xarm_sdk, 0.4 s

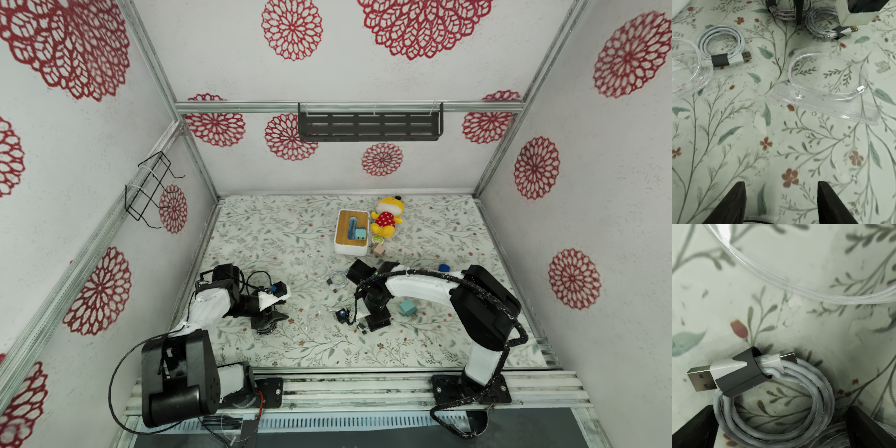R 203 -45 17, -4 11 -99, 94 34 0, 78. L 203 216 82, 18 -72 -67, -97 -25 1, 44. Camera -134 62 879, 64 -1 -77, -2 -100 0
right.set_servo_cartesian([203.4, -45.1, 17.0, 179.8, -6.6, 109.9])
right.set_gripper_position(715)
left.set_servo_cartesian([203.2, 215.9, 82.4, 179.4, -48.0, -75.2])
left.set_gripper_position(406)

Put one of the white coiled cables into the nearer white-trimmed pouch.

right.set_servo_cartesian([203.4, -45.2, 13.7, 179.9, -6.6, 109.9])
right.set_gripper_position(725)
left.set_servo_cartesian([203.1, 215.9, 82.4, 179.3, -48.0, -75.2])
left.set_gripper_position(405)
